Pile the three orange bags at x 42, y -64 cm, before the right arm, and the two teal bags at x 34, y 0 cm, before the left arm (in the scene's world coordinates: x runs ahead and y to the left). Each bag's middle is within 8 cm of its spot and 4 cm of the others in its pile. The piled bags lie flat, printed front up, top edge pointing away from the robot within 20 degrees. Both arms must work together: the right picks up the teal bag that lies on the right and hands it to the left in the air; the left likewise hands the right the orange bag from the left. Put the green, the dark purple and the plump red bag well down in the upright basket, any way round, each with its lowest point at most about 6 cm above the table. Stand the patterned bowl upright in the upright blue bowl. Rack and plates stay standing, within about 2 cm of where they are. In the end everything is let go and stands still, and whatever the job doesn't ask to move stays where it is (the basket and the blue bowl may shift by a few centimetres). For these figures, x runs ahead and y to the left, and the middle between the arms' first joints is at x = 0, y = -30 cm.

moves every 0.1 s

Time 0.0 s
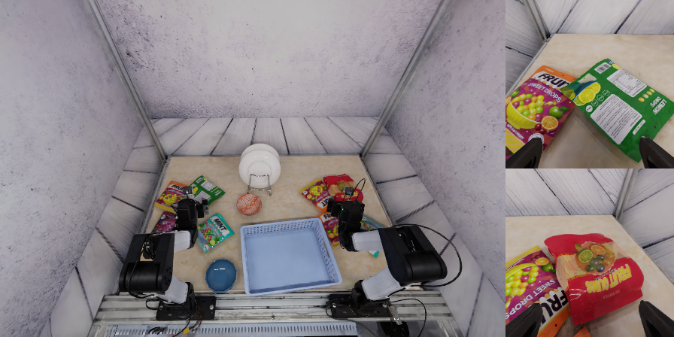C549 R600699377532531590595487471087 L430701378481543588598507517087

R503502504499500507500 L500501503499499492500
R505503508498500513500 L501502506498499484500
R511505513497501527500 L502501511496497469491
R513502519497502538500 L502497516496495457491
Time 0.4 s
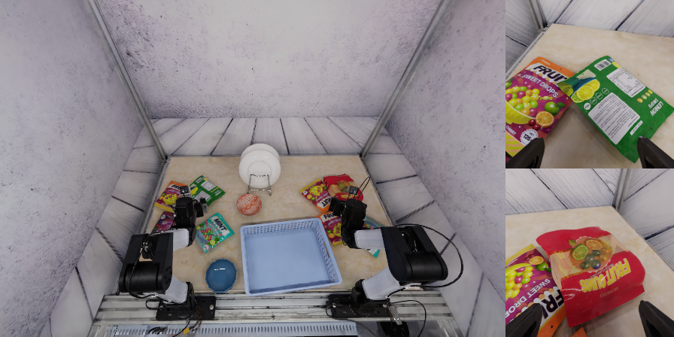C549 R603702377531537588595494469087 L430702379484547587598497519083

R513500517496504547500 L504495515493493448489
R510500512495504552500 L507498510490492443494
R506499504494505555500 L509498504487491440491
R505497498493506556500 L510497500485490439494
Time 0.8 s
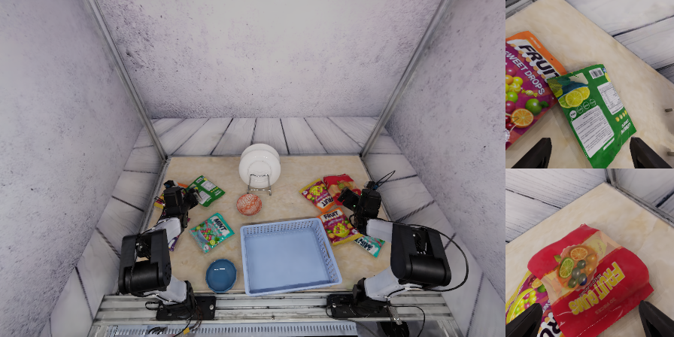C549 R612702382517552584582539459087 L427699384503555584579448532069

R503492493492508557500 L510493497483489439492
R501486491492509557500 L511488495482489440495
R499480488492510555500 L511488493484491449495
R498477485493510553500 L511490492486493458500
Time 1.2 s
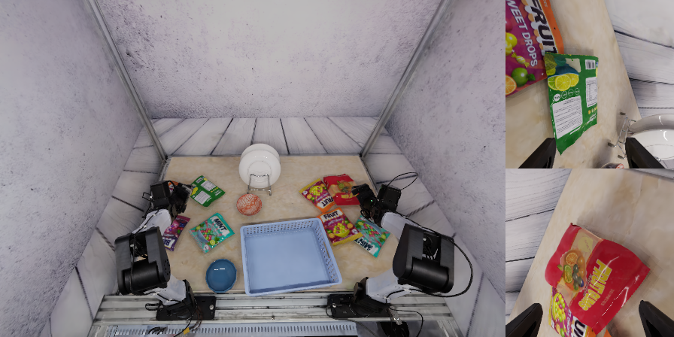C549 R618699380498561579546571447087 L427695384522559578539421548061

R495478486494508545500 L511496493490497472500
R492480488495506537500 L510497496493499483500
R489485493497503524500 L507497499497500490500
R490487496499500515500 L504496502499500494500
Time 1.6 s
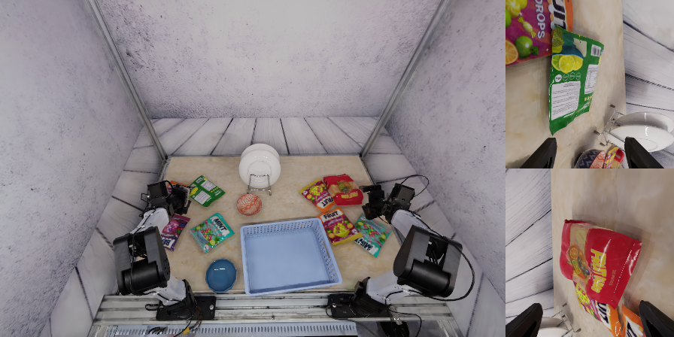C549 R619696377486563577518578440087 L429695382529560574524420555061

R492487499501499508500 L502495503500501496500
R495486501502499504500 L502495503
R497485503503499502500 L501495503
R498485503503499501500 L500497502
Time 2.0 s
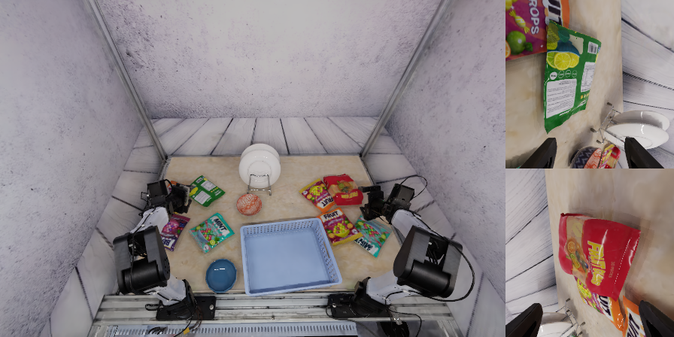C549 R617696376482563576512578438087 L429694382532559574522419555061

R499486503503499500500
R499491502
R500497501
hold
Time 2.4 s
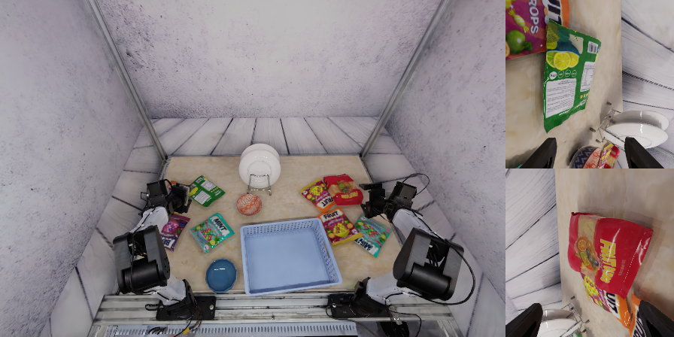C549 R616692376482561577513579441087 L429694382532559574521419555061

hold
hold
hold
R498513504 L500510503
R496526508 L501522505
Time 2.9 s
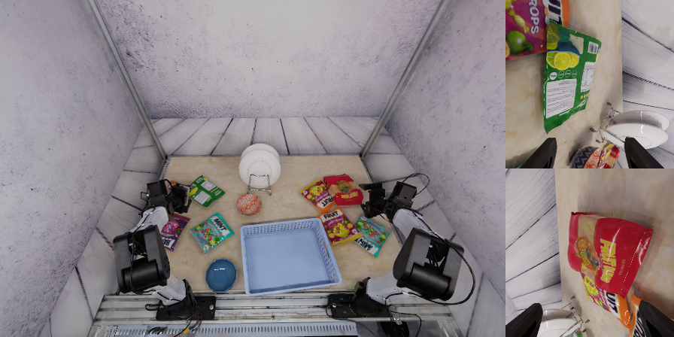C549 R616692376481561577513579440087 L429694382532559574521419555061

R495539511 L502537507
R492551510 L505547507
R493550509 L505545505
R497542509 L504536506503499502500
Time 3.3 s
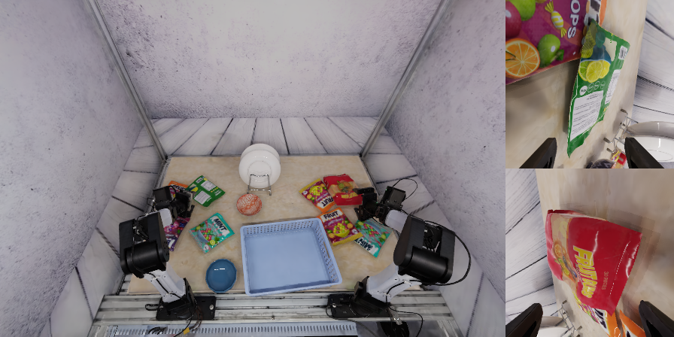C549 R614706379479562576512578439087 L429710384533561572520421558061

R499529514502502498500 L505524510504499502500
R498522517503502497500 L505519513505499503500
R496517520502502498500 L507513516504499502500
R495514522501502498500 L508507518503498502500
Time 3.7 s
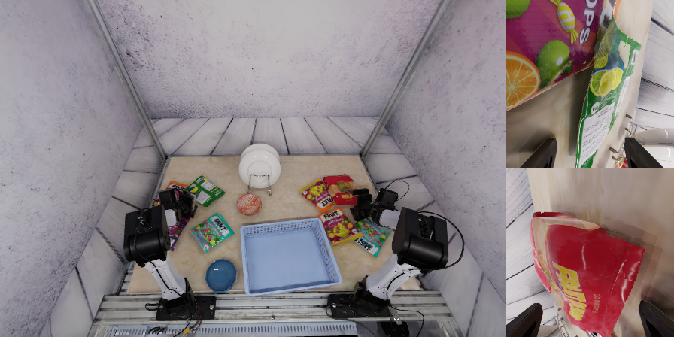C549 R613712383480561576512579440087 L431715387533559574521419555060

R497510525501502498500 L508504519
R498506527502502497500 L509505519
R497507524501502498500 L508505518
R496508522 L508505518
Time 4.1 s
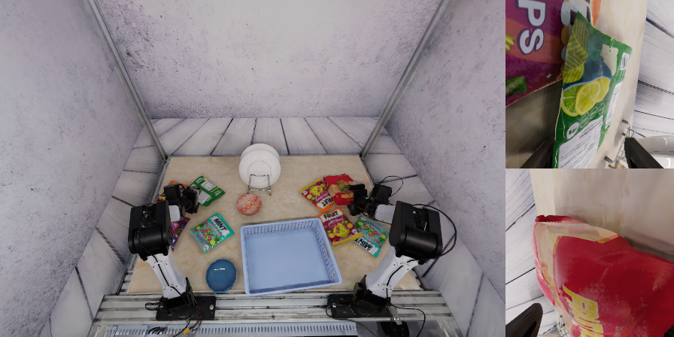C549 R612713390480561577512580441087 L433715394532558575521418554060

R498504515500502498483 L505500511499498501480
R499501508500501498483 L503496504498499501480
R500499501499501498460 L501492498498499501460
R500497499499501499460 L500487498499499501460
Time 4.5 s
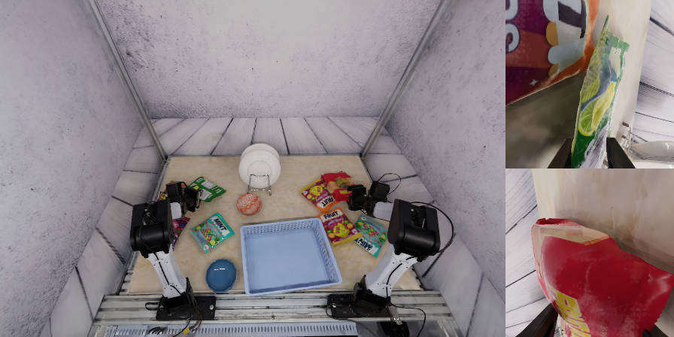C549 R612713394481560577512580441058 L434716396532559574521420556028

R500494499499501499460 L500481499501499501472
R499505491495502499460 L499484496499498501486
R499509491494502500461 L500486497499499501486
R498508491494502500461 L501485499500499501486
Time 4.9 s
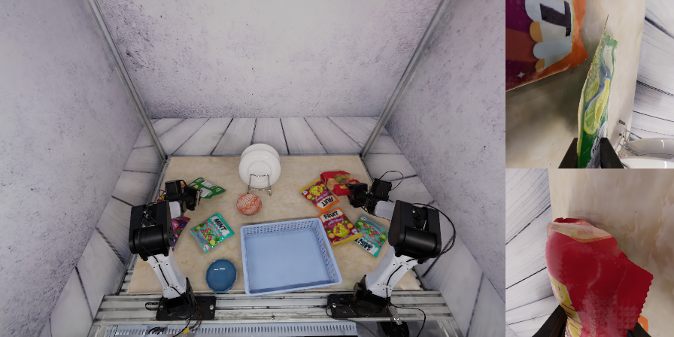C549 R612708395481557580513582444040 L435713396533560573521420556015

R498502491496500496461 L501472501
R499496491498498493490 L500458502502499502490
R499492492504492480490 L514441493503500502490
R499488495511486468490 L529429485504502502490
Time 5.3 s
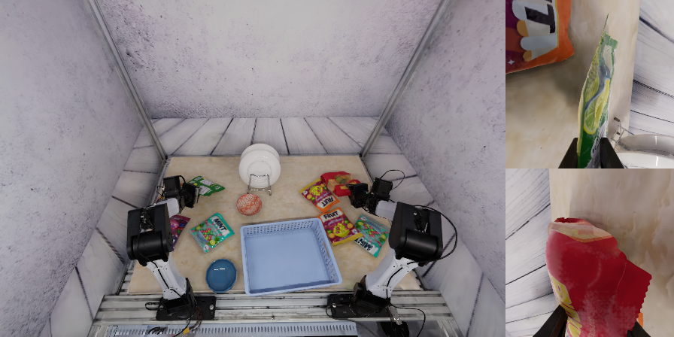C549 R612706394482559579521581445040 L436705395532562572521421558015

R499487497518482457490 L548433470504504502490
R500485500523480451490 L558444459502506501490
R501486503526480447490 L557461447500505501490
R502487504528480445490 L552476438497504501490
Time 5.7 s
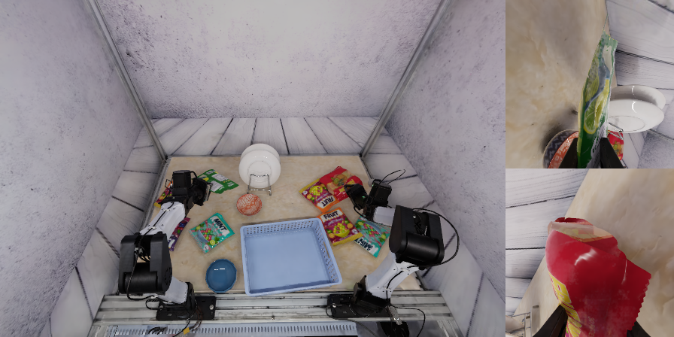C549 R611704393486549586561573468039 L455685383538559571527419552014

R504490504530483443490 L548485435496504501490
R506494504531484443490 L547486436497505501490
R504501504532486444490 L548487437498507501490
R504503503532487445490 L550490439498509502490
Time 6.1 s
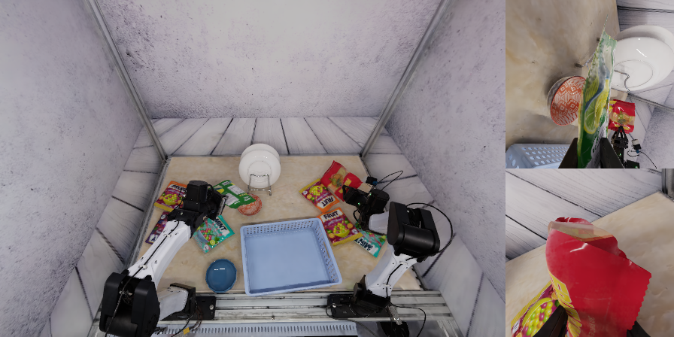C549 R610703395487528595592539501039 L473679363546561565534421551014

R503504500527491453490 L551493441498511502490
R504504495522495461490 L552495444498512502490
R506503493513495474535 L552497445498514502490
R507503493507493483535 L552495446499514502490
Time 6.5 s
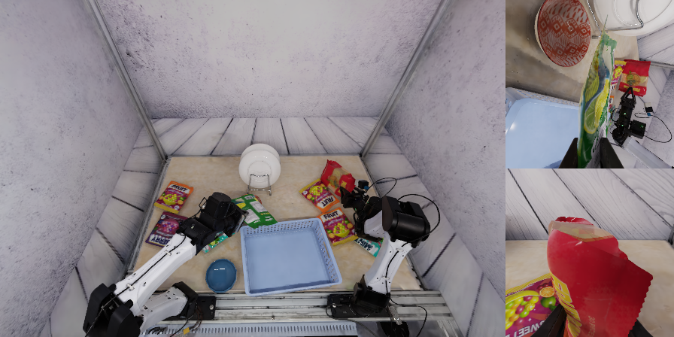C549 R610703396483513598598506516057 L494678343557564551546423545014

R507505497501487490540 L551492447501515502490
R499505503497479494515 L551486448503515500490
R490508514495476497509 L557488459504514498490
R483516519492476500500 L563495469504513498490
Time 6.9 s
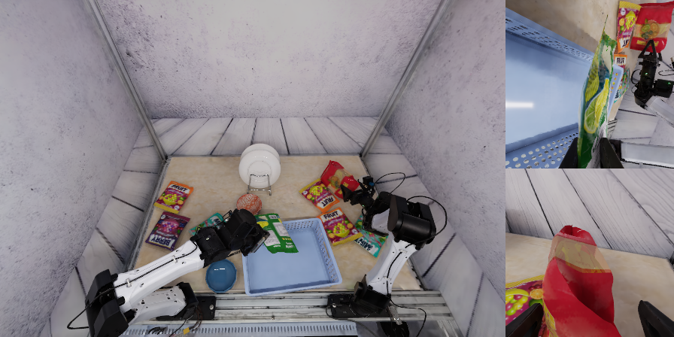C549 R613699400470511595595497531086 L513679324565568535558427535014

R481522516491482501492 L567510485504511498490
R483528511490489502492 L570516495505510495490
R485527502491494503475 L560509502506507492490
R486523498493496503479 L550500504507505490490
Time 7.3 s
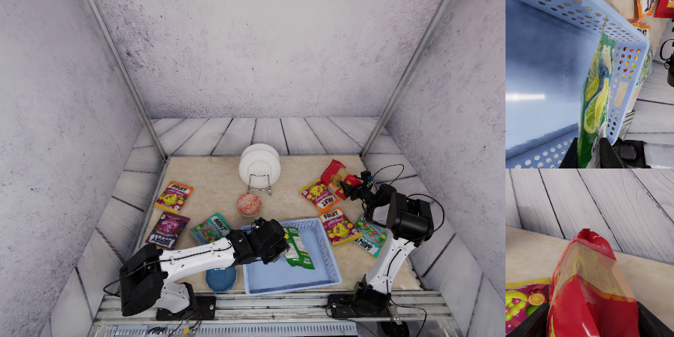C549 R612699405461513591592497540068 L530692319564573525567432530014

R488521496494497502460 L535485504507503489490
R489522496494497502460 L524477505507501489490
R489522496494498502460 L515476505506500490490
R489522496494498502460 L511479504506500492490
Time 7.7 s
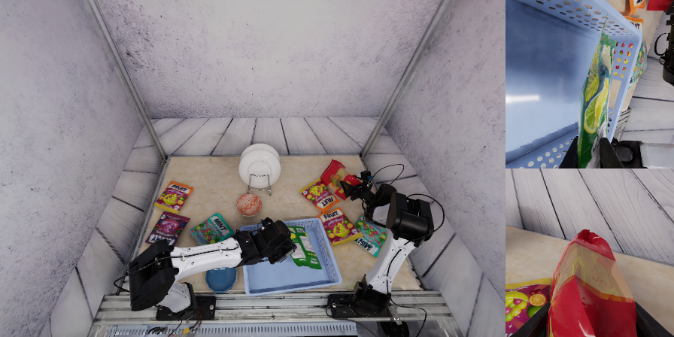C549 R612699405460513591591497541065 L535691319567570525564428527014

R489522497494498502460 L509482503505500493490
R490522496494498502490 L509483503505500494490
R492521496493498503490 L507485503504500495490
R493520496493499503490 L505487503504500496490
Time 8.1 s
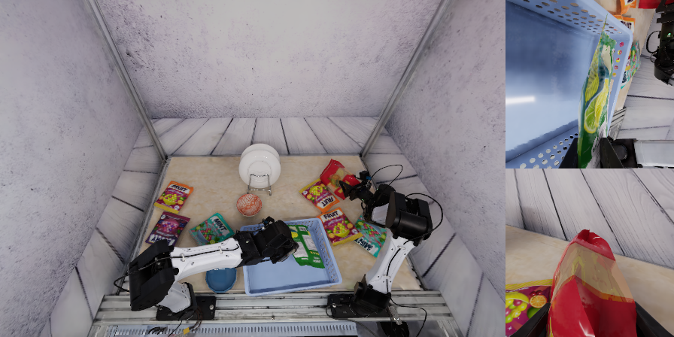C549 R611699405459512591591495541065 L536690320569567526562426526014

R494520495492499503490 L502491502503500497490
R494520495492499503490 L500494501
R495519495492499503490 L499496500
R495519495492499503490
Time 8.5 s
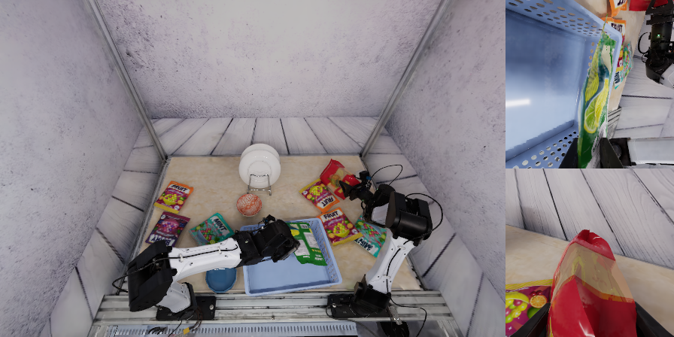C549 R611699405459512591591495541065 L537687320571564528560423524014

R495519495492499503490
R495519495492499503490 L499503499
R495519495492499503490 L499503499
R495520495492499504490 L499503499
R495520496492499504490 L499503499
R495520496492499504490 L499503499
R495520496492500504490 L499503499
R495519496492500504490 L499502499
R495520496492500504490 L499502499
R500500500500500500490 L500500500
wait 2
R500502500
R500502500 L504510498501506499490
L507520495502513499490
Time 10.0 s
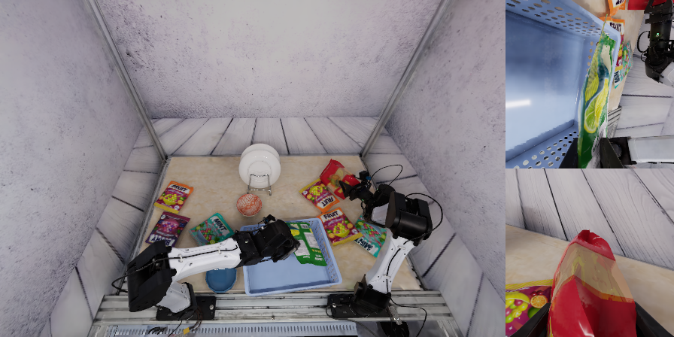C549 R610699405459512590591495542065 L538687320572563527560423521014

R500502500 L508538495502513499490
L507555495501511500490
L504556498500507500490
R500502500 L503545500500504498490
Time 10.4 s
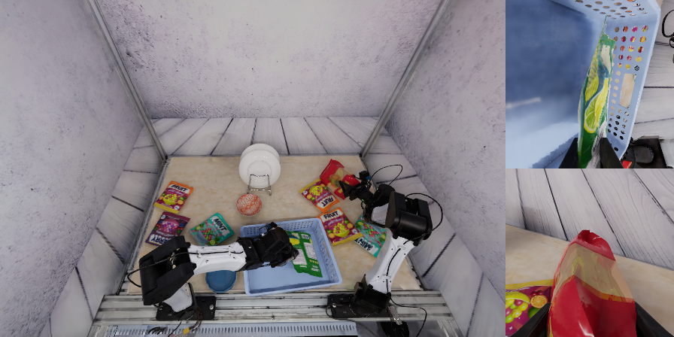C549 R610699405459512590591495542065 L538703318572566520565425515014

L505526502501502495490
L507516503502501494490
L505516503501501495519
L502520502499500497519
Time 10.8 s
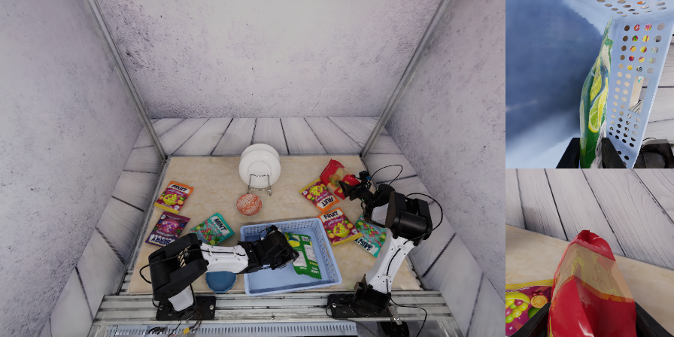C549 R610699405459512590591495542065 L539708318575563520562422513024

R500488501 L498523501498500498529
R501476501 L494525499497499499515
R495457497495499508490 L487519497497499500513
R489439492491498515490 L480513496497499501505
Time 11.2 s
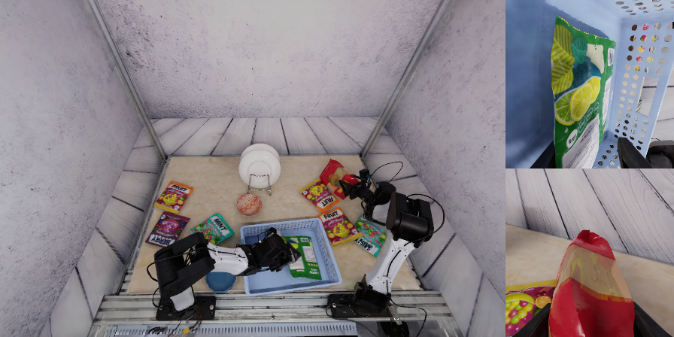C549 R609698405457517589590502543061 L538712318576562521560421513049

R481439485484497526460 L476508495496499501508
R478442481481496534460 L474502494497499500505
R476445477479496539460 L480487495
R473446475478496542460 L486476496
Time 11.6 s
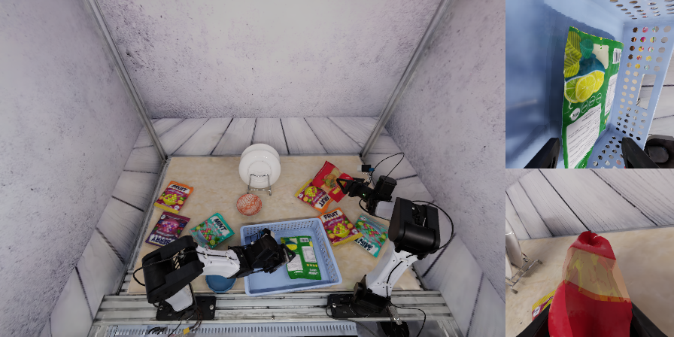C549 R602693400450526583584539538058 L533710317577561521559420514055

R472444472477497542490 L482462508500498507500
R471443469476497542490 L474456518502495513500
R471443467475497541490 L458463535507492524500
R472443467474498540490 L442479544509489534500
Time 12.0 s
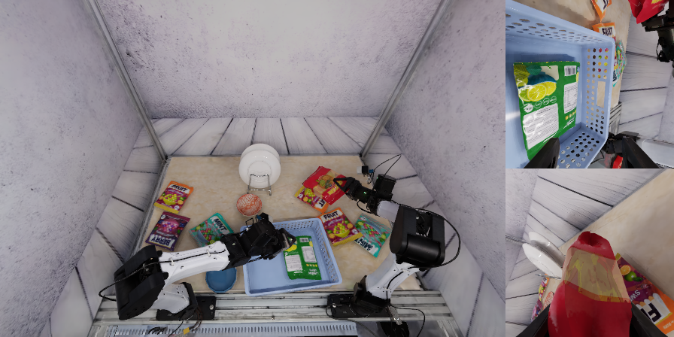C549 R591688390436531571553584511058 L530686325575558531558419509055

R459445466473496535490 L424503545509488544500
R446447465472493531490 L413516540508489550500
R432452465478488519490 L404527532506491553500
R428456466485485510490 L401529528506493553500
